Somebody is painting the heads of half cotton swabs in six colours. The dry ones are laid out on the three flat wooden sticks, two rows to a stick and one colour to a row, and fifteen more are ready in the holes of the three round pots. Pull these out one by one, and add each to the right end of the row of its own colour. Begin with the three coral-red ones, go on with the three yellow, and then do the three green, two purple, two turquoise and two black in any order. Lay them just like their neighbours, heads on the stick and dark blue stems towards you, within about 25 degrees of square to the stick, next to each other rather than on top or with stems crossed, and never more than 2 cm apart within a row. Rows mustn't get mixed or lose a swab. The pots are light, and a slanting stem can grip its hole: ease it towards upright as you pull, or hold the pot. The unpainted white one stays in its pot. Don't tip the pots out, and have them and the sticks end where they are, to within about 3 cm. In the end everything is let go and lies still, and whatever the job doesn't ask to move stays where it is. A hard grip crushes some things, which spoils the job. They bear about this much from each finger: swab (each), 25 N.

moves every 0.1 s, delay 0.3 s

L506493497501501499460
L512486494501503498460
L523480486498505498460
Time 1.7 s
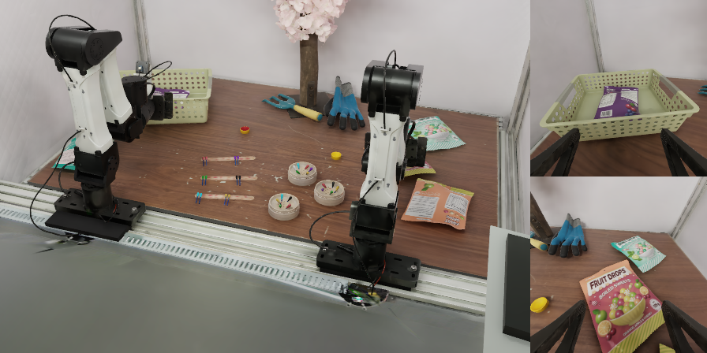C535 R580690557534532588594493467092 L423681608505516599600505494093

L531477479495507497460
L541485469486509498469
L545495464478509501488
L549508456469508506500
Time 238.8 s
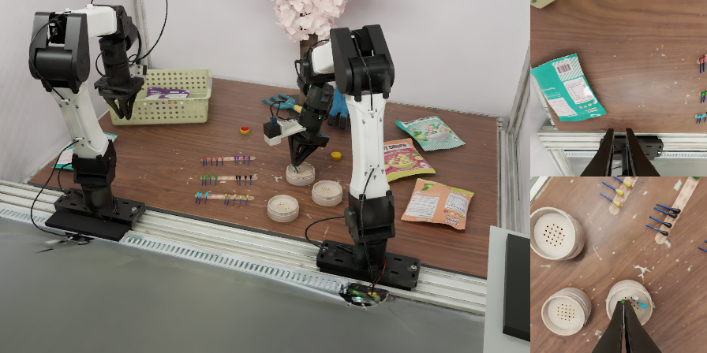C535 R515698547471594485457501590004 L413678573501600503594500467015

hold
R499493501501500500500
R498485502502499500500
R491474501502505498500
R484466499502512497500
R471477496500530492500
R463492496497546488500
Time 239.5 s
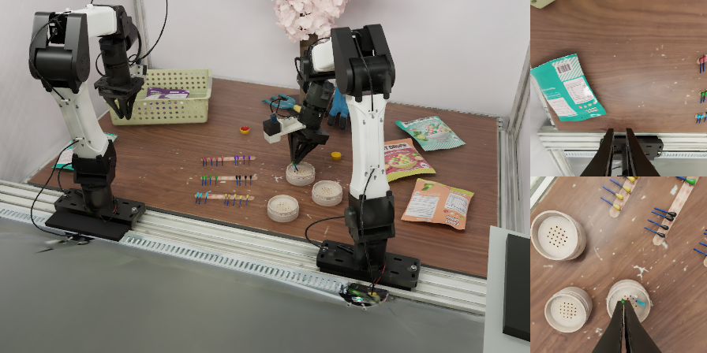C535 R515696547470594486457499590004 L413678573501600503594500467015

R457506502495562485500
R455513511495572484500
R456514519494579484500
R455516524493583484500
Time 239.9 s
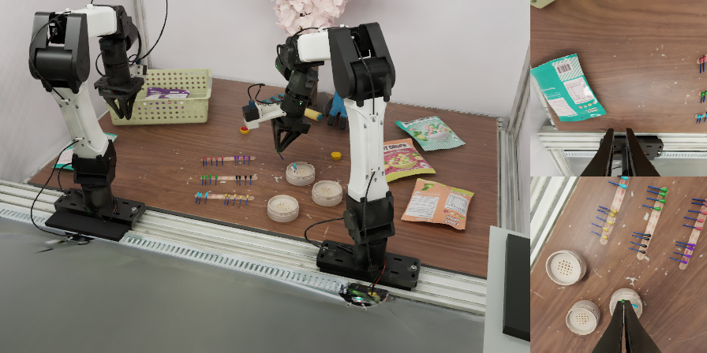C535 R501687544475597493484503599004 L413678573501600503594500467015

R457519520490586485500
R459521514487587486500
R464523507484584488500
R468526503483581489500
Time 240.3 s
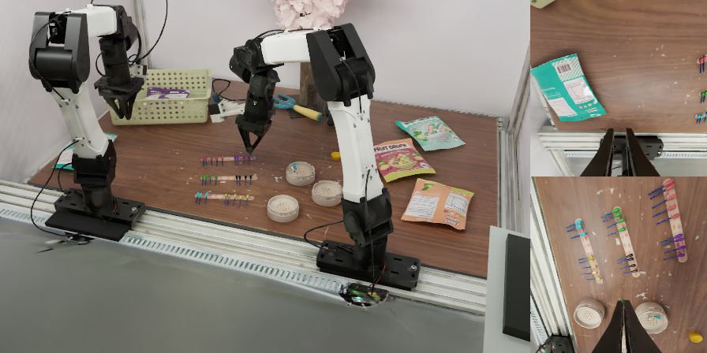C535 R486688547484599499542508590004 L413678573501600503594500467015

R481534498483567488500
R490541493484554488500
R500538493487535489500
R503531495491522491500
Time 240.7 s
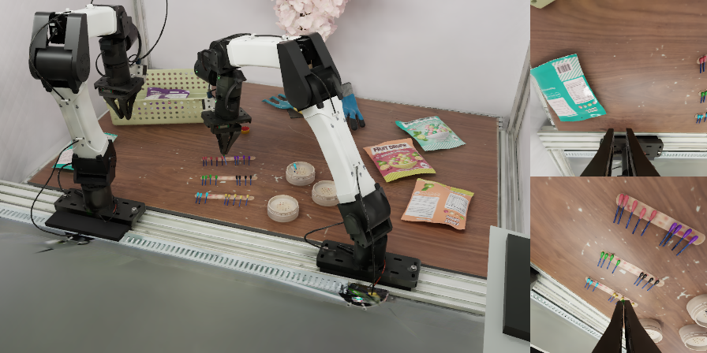C535 R472692550490599494592511536004 L413678573501600503594500467015

R502521500496511494500
R501514503499506496500
R501513504500503497500
R501514504500502497500
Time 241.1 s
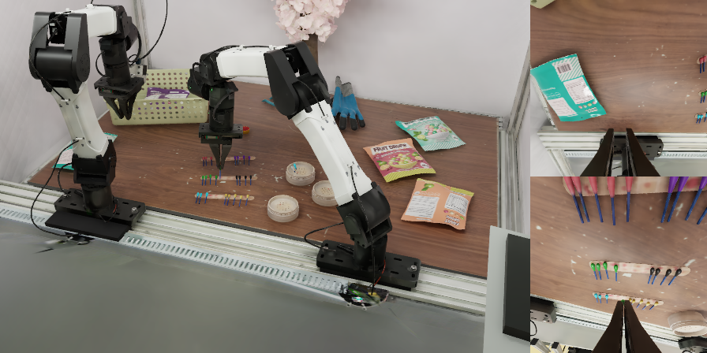C535 R471700546495598483600506501004 L413678573501600503594500467015

R502514504500502497500
R502514504500501497500
R501513504500501497500
R501510504
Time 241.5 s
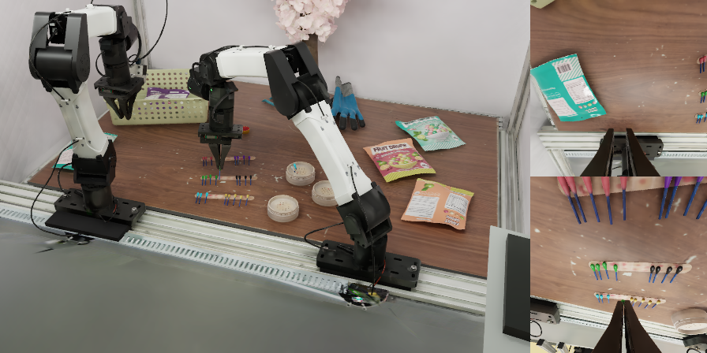C535 R471700546495598482600505498004 L413678573501600503594500467015

R500504504
R500500504
R500498503
R500498502
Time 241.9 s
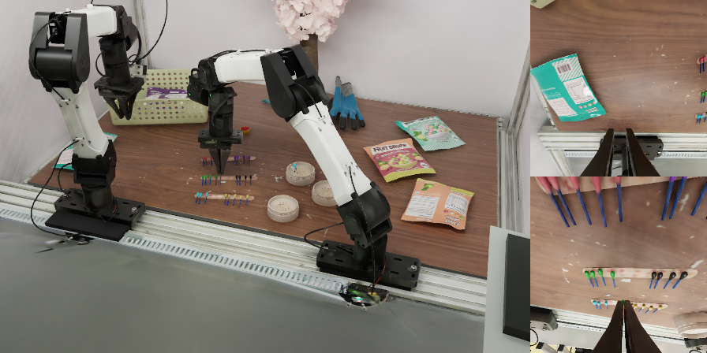C535 R471703546497598480600503497004 L413678573501600503594500467015

R500499501
hold
hold
hold
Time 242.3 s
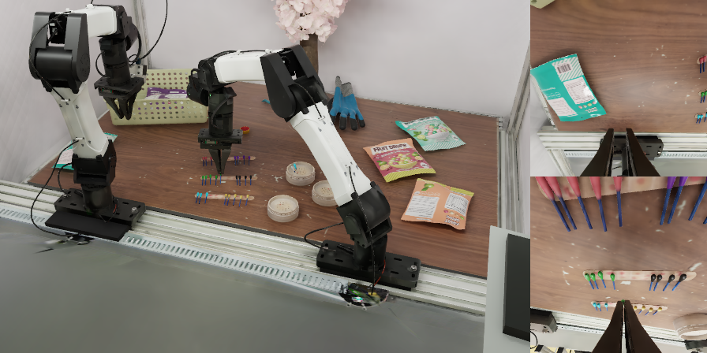C535 R471704547497598482600502497004 L413678573501600503594500467015

R500504502500499499500
R500509503
R500513505502499498500
R502518506502499497500
R502518507502499497500
R503518507502499497500
R503517505502499497500
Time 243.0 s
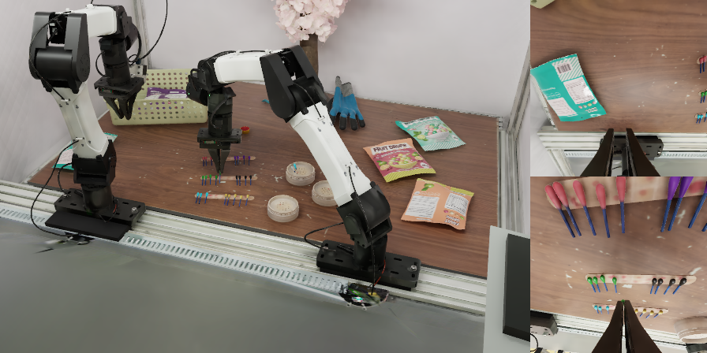C535 R471704548497599484600503497004 L413678573501600503594500467015

R503516505502499497500
R503517504501499497500
R503518502500499497500
R503513500
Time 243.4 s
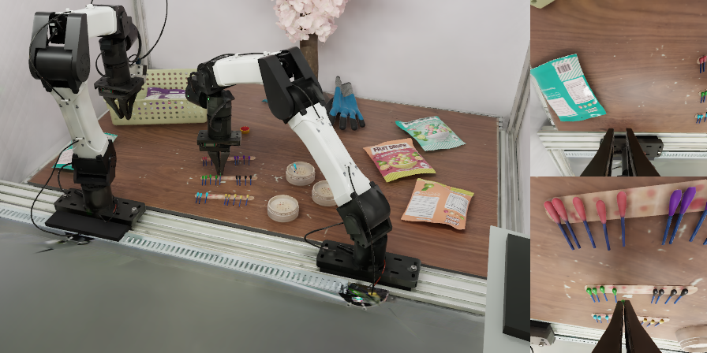C535 R471706550498599487600502497004 L413678573501600503594500467015

R503508497498499498500
R503506497
R503507497
R503507497
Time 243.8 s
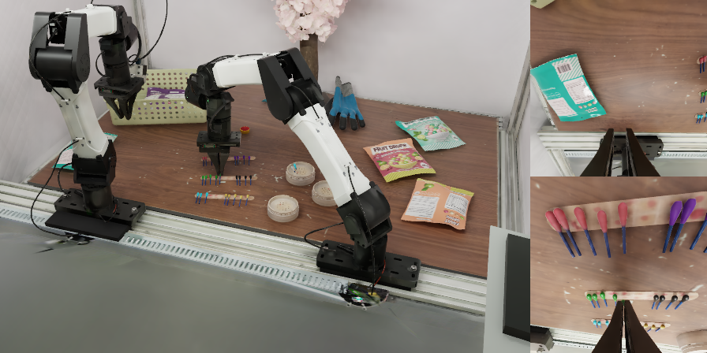C535 R471708551499599488600501497004 L413678573501600503594500467015

R503506497
R503506497
R503507497
R503506497
R503506497
R503505497
R503504497
R503502497
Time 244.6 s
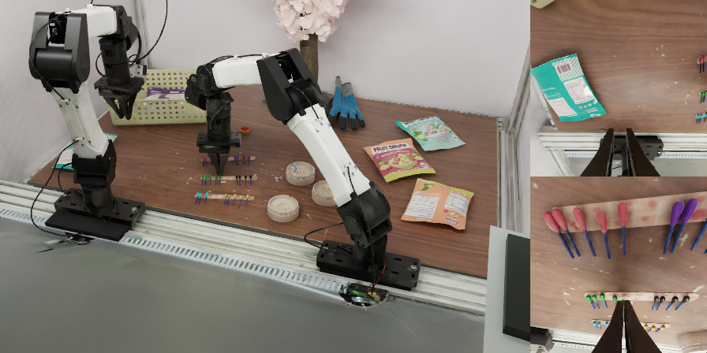C535 R471708551499599488600501497004 L413678573501600503594500467015

R502500498
R502500498
R501500499
hold
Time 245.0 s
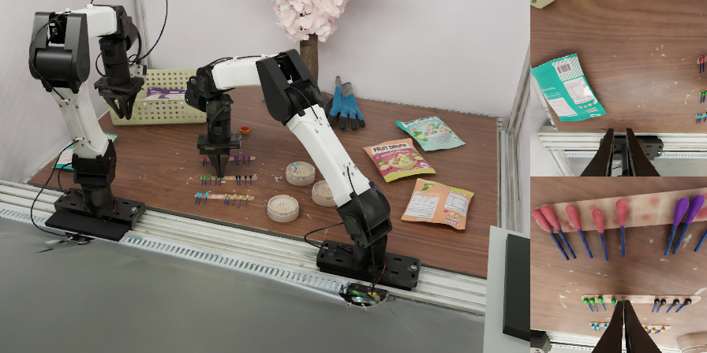C535 R471709551500599487600500498004 L413678573501600503594500467015

hold
R500500500500501500505
R501500499500501500505
hold
hold
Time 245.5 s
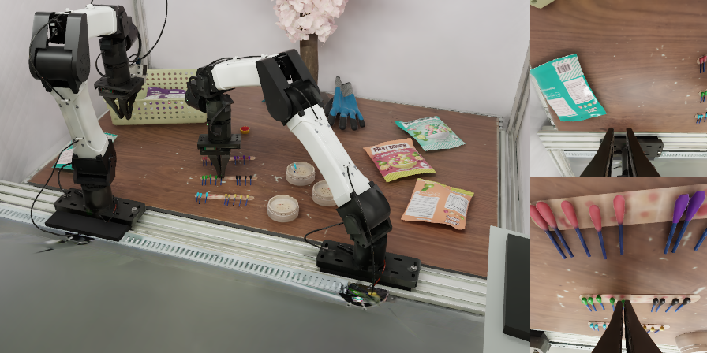C535 R471709551500599486600499498005 L413678573501600503594500467015

R498496503
R497496503
R496489504503500503500
R495482505505500504500
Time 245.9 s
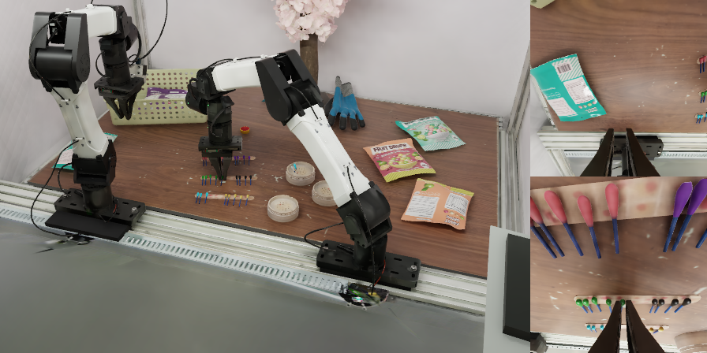C535 R472710550501599485600498498008 L413678573501600503594500467015

R495467507507500506506
R495452508510501509506
R509440509513497510500
R523435509514494510500
R548454510513486506500
R568476514513479502500
R578493515513473499500
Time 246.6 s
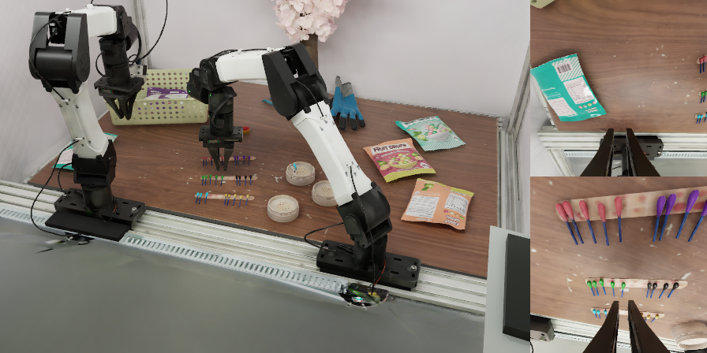C535 R474699550495600492600505500013 L413678573501600503594500467015

R576497518514469499500
R563493520516467501500
R554490521517466502500
R538496519516470502500
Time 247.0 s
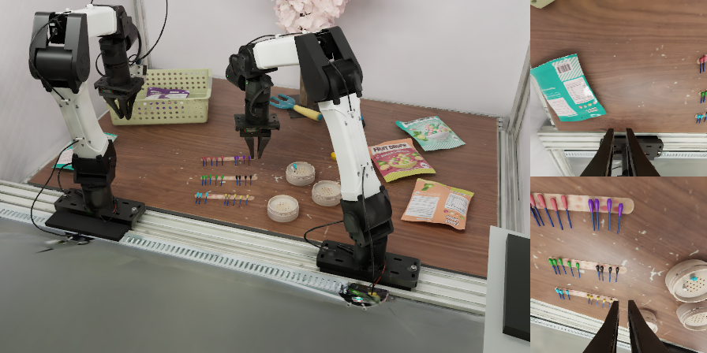C535 R496695550497600496599504514013 L413678573501600503594500467015

R527504517514474502500
R510507516512480502500
R499505517510486503500
R493497516510491503500
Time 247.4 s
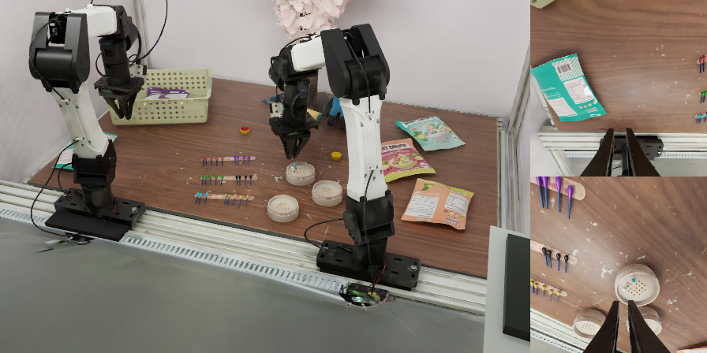C535 R515697552496600504592502539013 L413678573501600503594500467015

R494494514508495503500
R496494508505497502500
R497494506504498502500
R497494505504498502500
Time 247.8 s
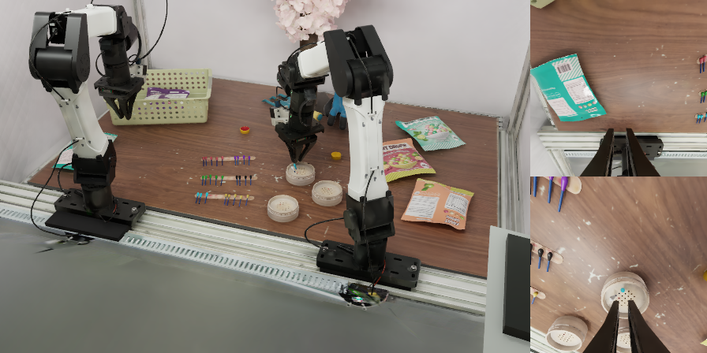C535 R517700554495599509587500550013 L413678573501600503594500467015

R497494505504498502500
R498494504503499502500
R498494503
R498495502
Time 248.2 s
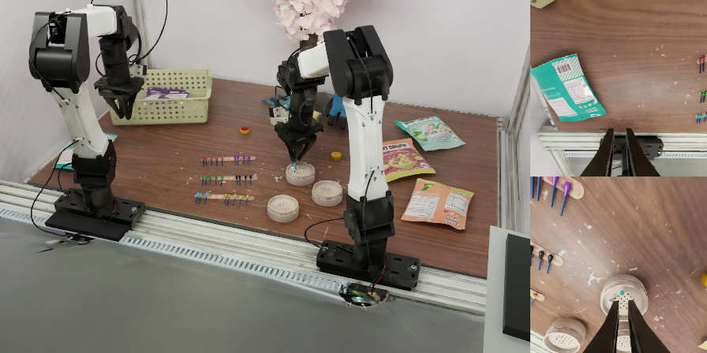C535 R517700555495599510586499551013 L413678573501600503594500467015

R498496501
R499498500
hold
hold
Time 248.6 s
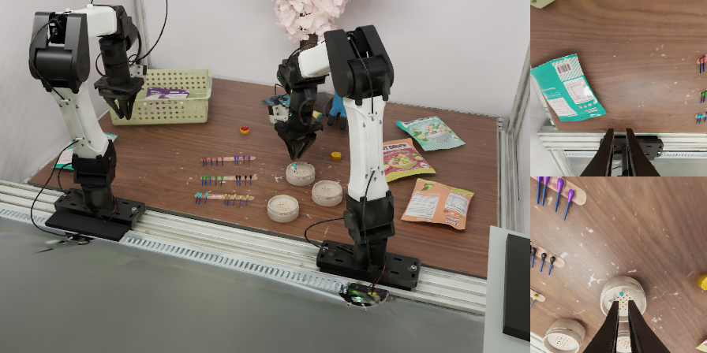C535 R517699556494599512585499552013 L413678573501600503594500467015

hold
hold
R501503500500496498500
R502505500500493497500
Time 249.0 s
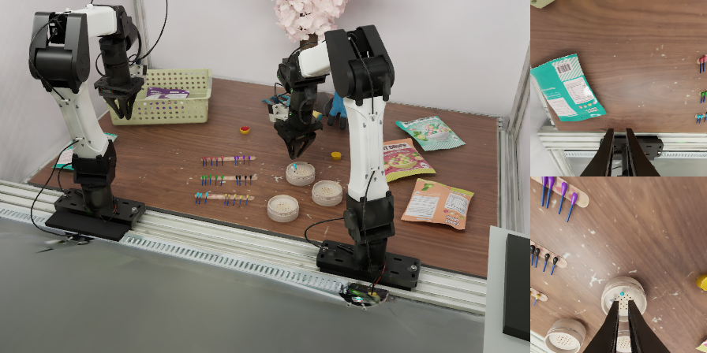C535 R516699556493599513585499552013 L413678573501600503594500467015

R502510499498493497500
R503515498497495496500
R503518497495498496500
R504522496494499496500
R504522495494500496500
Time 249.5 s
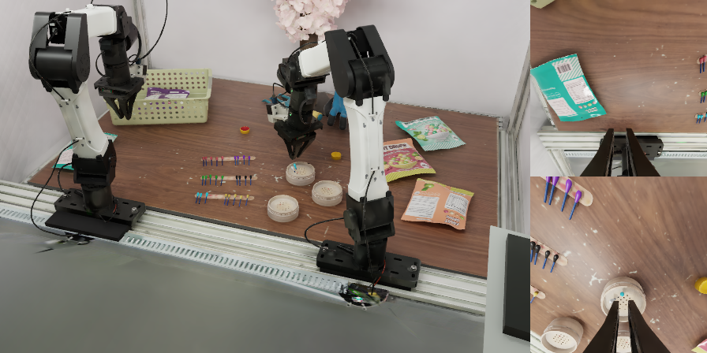C535 R516699556493599513583499556013 L413678573501600503594500467015

R503519495494499497500
R502515496496500497500
R502513497496500498500
R502513497496500498500
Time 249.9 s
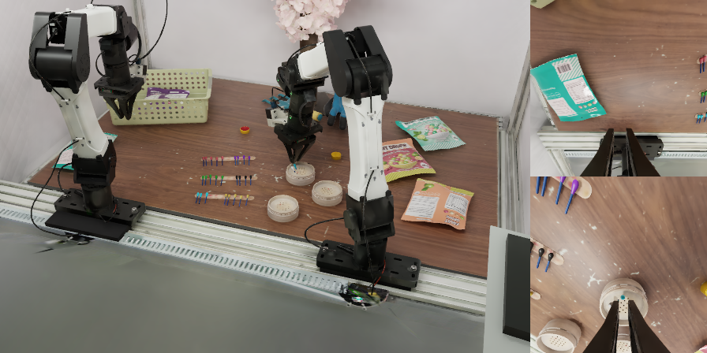C535 R516701556494599510582499557013 L413678573501600503594500467015

R503513497496500498500
R502513497496500498500
R502510498497500498500
R502505499
hold
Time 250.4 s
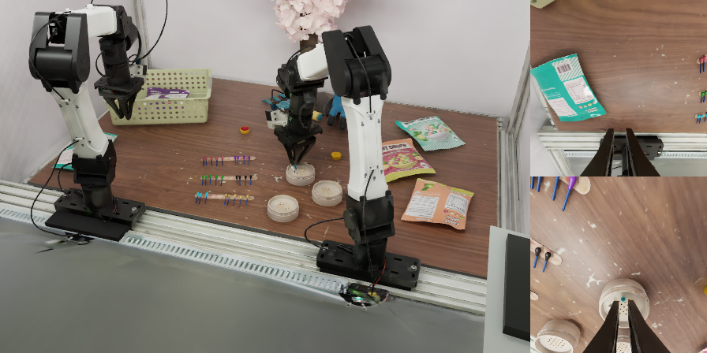C535 R517703555494599509582500557013 L413678573501600503594500467015

hold
hold
R500500500500500499492
R500499500500500499492
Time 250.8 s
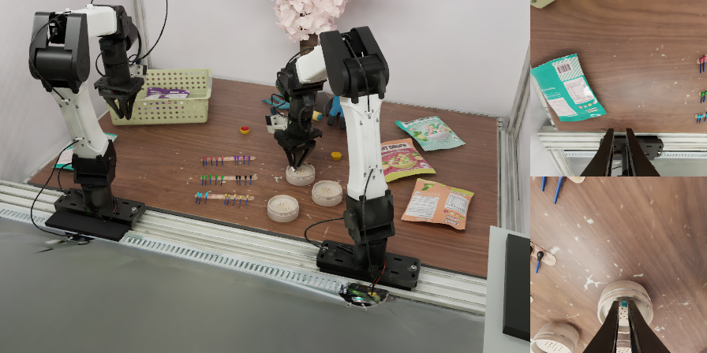C535 R517705555495600506582500558013 L413678573501600503594500467015

hold
hold
R499498503503500501500
R499497507506500503500
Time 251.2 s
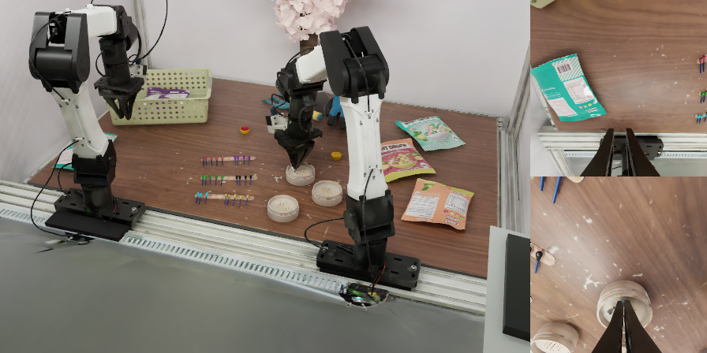C535 R517705555496600507582500558004 L413678573501600503594500467015

R500495507509500505500
R500494508512500507500
R500493507514500508500
R500492507515500508500
R500491506514500507500
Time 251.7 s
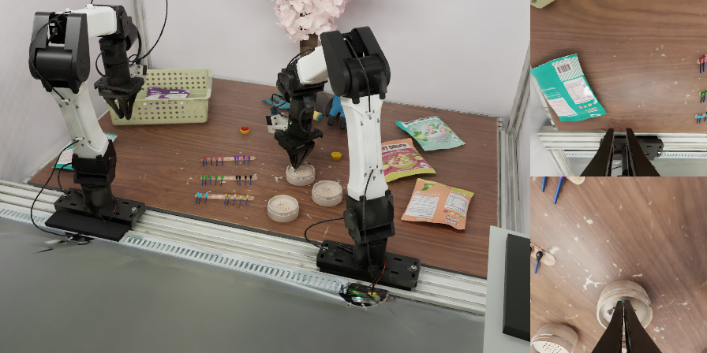C535 R517705555494599510582499558004 L413678573501600503594500467015

R499490505512500507500
R498489505509500506500
R498487505507500505500
R496484506506499504500
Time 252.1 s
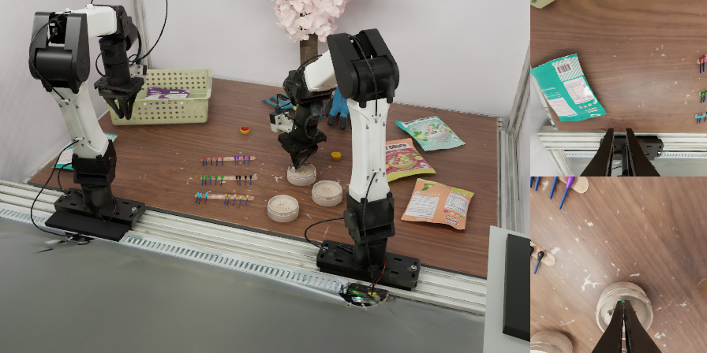C535 R518705555489597520582497557004 L413678573501600503594500467015

R495480507505499504500
R494478508505499504500
R493477509504499504500
R494477509504500504500
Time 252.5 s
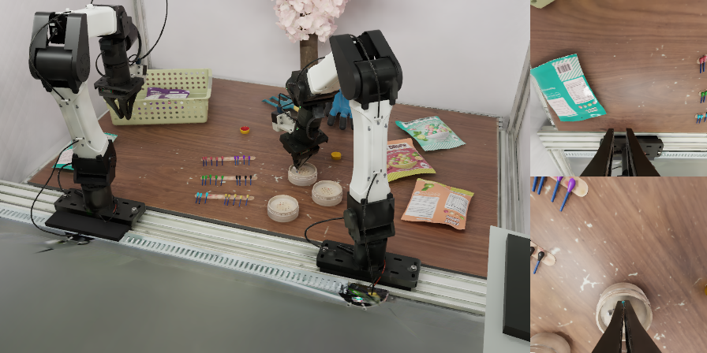C535 R518704555488596524582496557004 L413678573501600503594500467015

R494480508504500504500
R495484505504500504500
R495485504504500504500
R495485505504500504500
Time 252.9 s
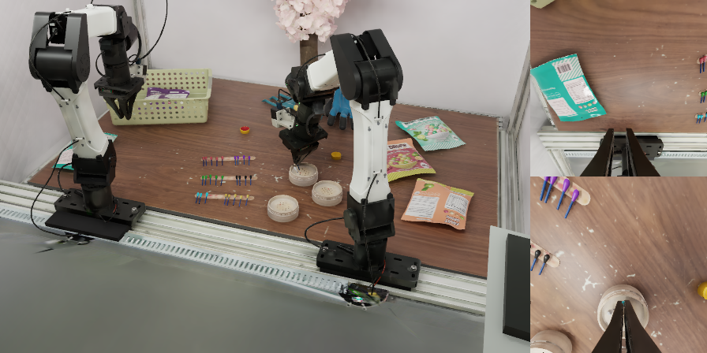C535 R518702556488596524582496557004 L413678573501600503594500467015

R495485505504499504500
R496487505503500503500
R497490504503500502500
R498495503
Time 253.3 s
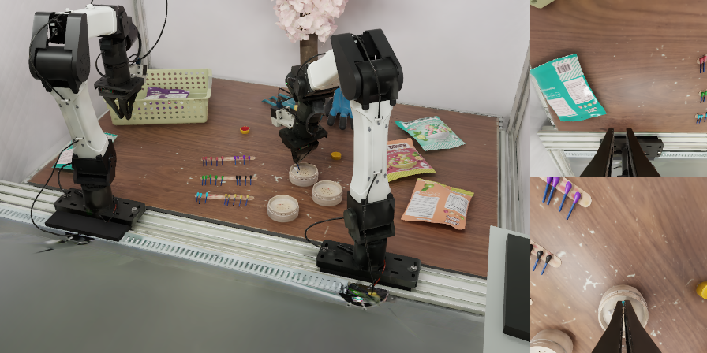C535 R517701556487596525582497557004 L413678573501600503594500467015

hold
hold
hold
hold
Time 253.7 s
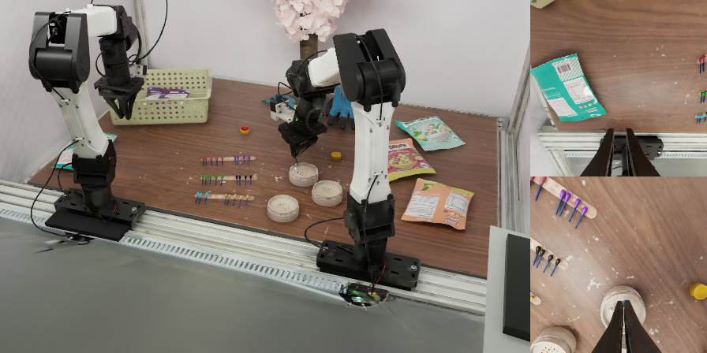C535 R517698557485595527582497557004 L413678573501600503594500467015

R498492503501499501500
R496482505
R486471499500501500500
R476463492497503499500
R457479473489511497500
R442498458482519495500
R437517447476528494500
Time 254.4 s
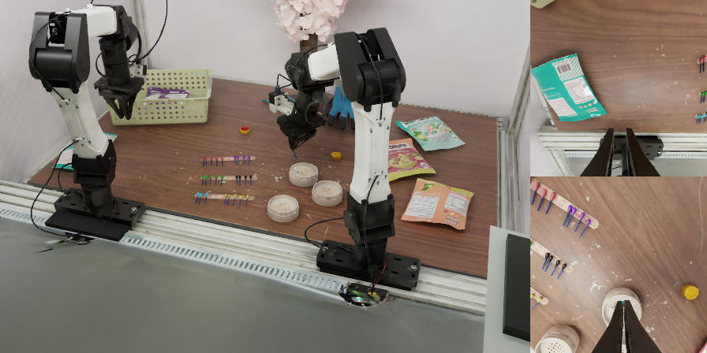C535 R514692559483594529582497557004 L413678573501600503594500467015

R441530445471535493500
R447530447470540493500
R448524449472541494500
R454522452474539495500
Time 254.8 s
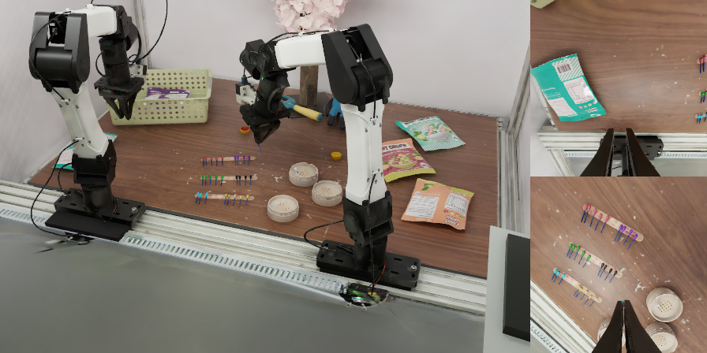C535 R488687548485598516589506546004 L413678573501600503594500467015

R460524453475536495500
R477533462478529492500
R490540470480523490500
R501537479485515489500
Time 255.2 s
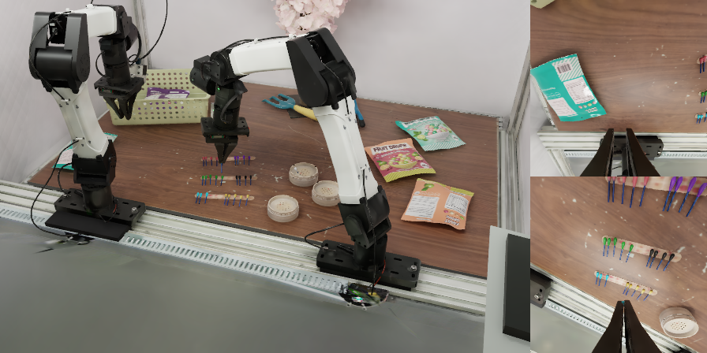C535 R469692536487599498598513512004 L413678573501600503594500467015

R506530486489510490500
R506518490494505492500
R505512492496503494500
R505510493497501495500
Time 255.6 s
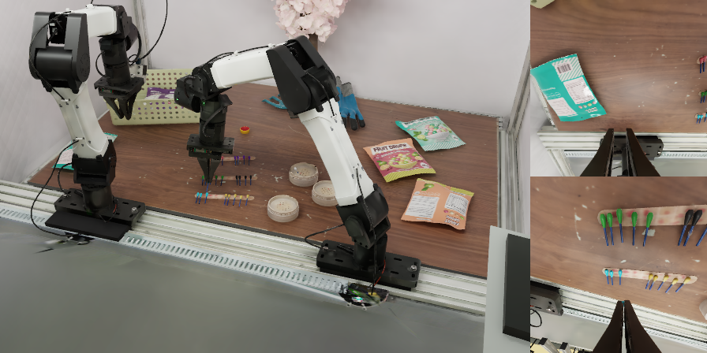C535 R465700530490599486599509493004 L413678573501600503594500467015

R505511493497501495500
R505511493497500495500
R505511493497500495500
R505511493497500495500
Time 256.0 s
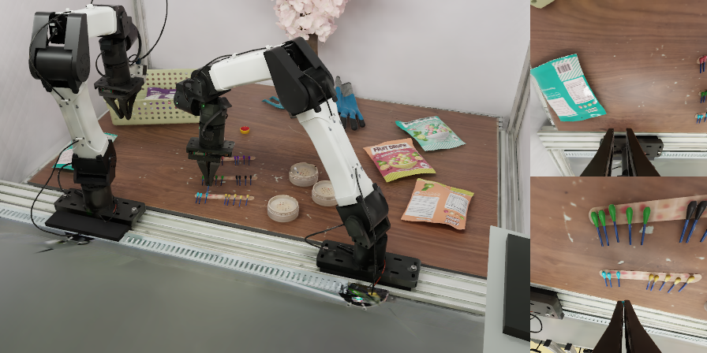C535 R465701530491598485599508490004 L413678573501600503594500467015

R505509494497500495500
R504505496498500497500
R503501499
hold
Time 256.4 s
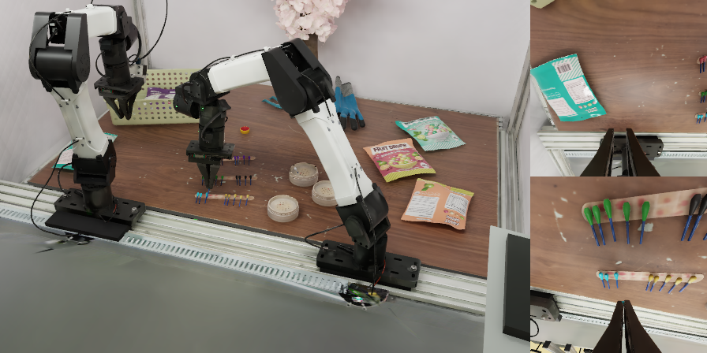C535 R466703529493598483599505489004 L413678573501600503594500467015

hold
hold
hold
hold
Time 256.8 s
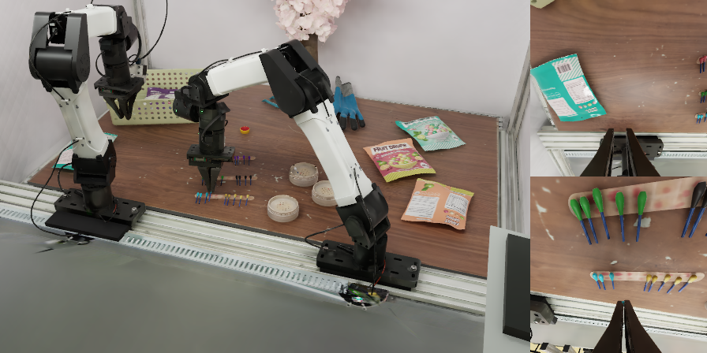C535 R467704528495598481599503489004 L413678573501600503594500467015

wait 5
R499503502501499500500
R498507504
R498511506503499499500
R498514509504500498500
R499516511505500497500
R499517512505500497500
R499515511505499497500
R499513510504500498500
R498511508503500499500
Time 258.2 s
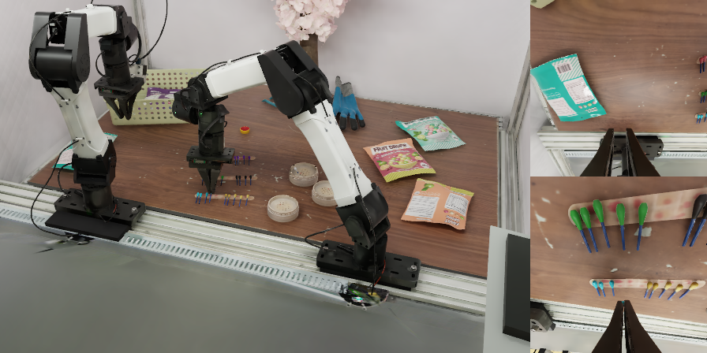C535 R467706529497599484599501490004 L413678573501600503594500467015

R498511506
R498508505
R498505504
R499505504
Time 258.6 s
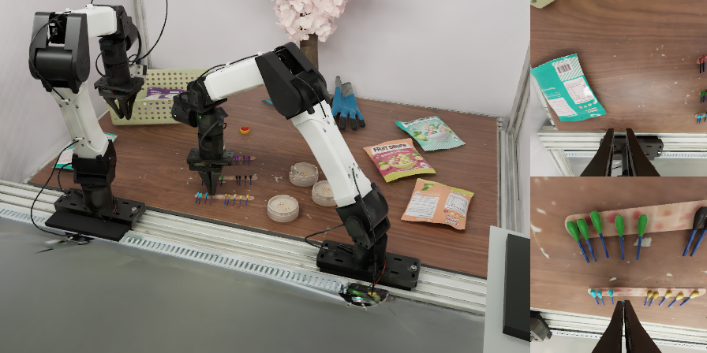C535 R467708531498599486599500490004 L413678573501600503594500467015

R499505504
R499505504
R499505504
R499505503
R499505503
R499505503
R499505501
R499504500
R500502499
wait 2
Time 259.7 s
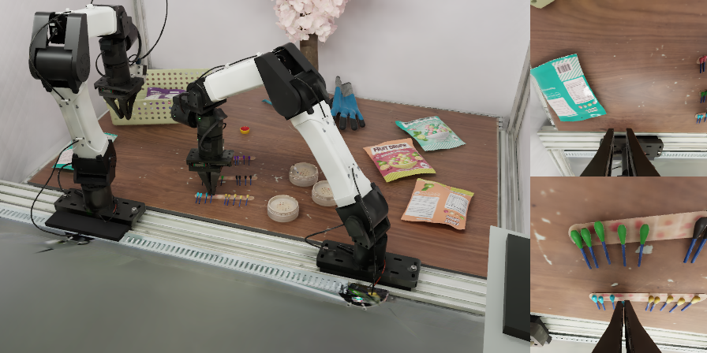C535 R467709532499599488599500490004 L413678573501600503594500467015

hold
R500500498499500500505
R500500498499500500505
hold
R500499498
R500498498
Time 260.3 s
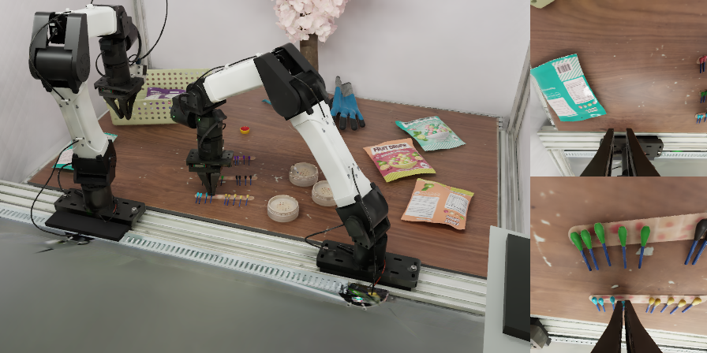C535 R466709532499599488599500490006 L413678573501600503594500467015

R500498498
R499492499500500502500
R498485501501500503500
R497470502504500506506
R495455504507500510506
R505439504512503509500
R517430503517506508500
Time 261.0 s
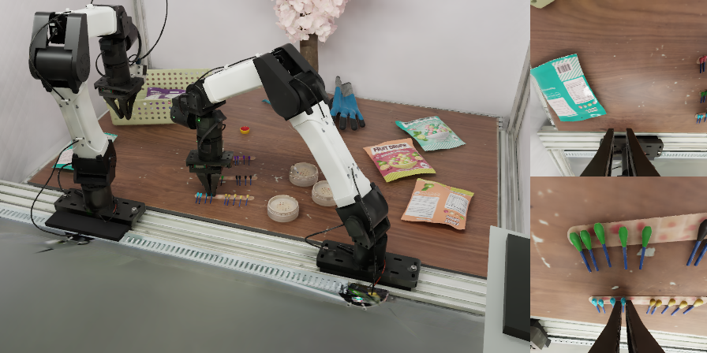C535 R466709532499599488599500490009 L413678573501600503594500467015

R535438503520512500500
R548450504521516493500
R548464506519517489500
R545474507517517487500
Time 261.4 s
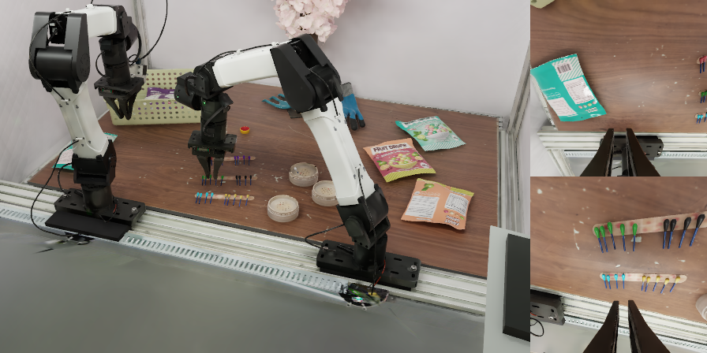C535 R468695533492600499599508487013 L413678573501600503594500467015

R534481506513513490500
R527484505510510492500
R518487504508506495500
R512488503506504498500
